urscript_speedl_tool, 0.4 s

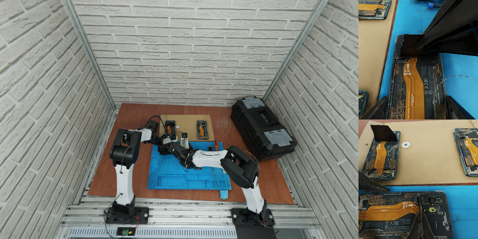R 44 851 485, 1 63 78, 100 -1 -1, 1. L -29 876 498, 77 64 0, 0 0 -100, 78. Camera 894, 1 77 64, 100 -2 0

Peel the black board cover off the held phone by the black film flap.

speedl(in_tool([0.040, 0.030, -0.088, 0.00, 0.00, 0.00]), a=5) # right
rq_move(255) # right
speedl(in_tool([0.000, -0.001, 0.001, 0.00, 0.01, 0.00]), a=5) # left
rq_move(156) # left
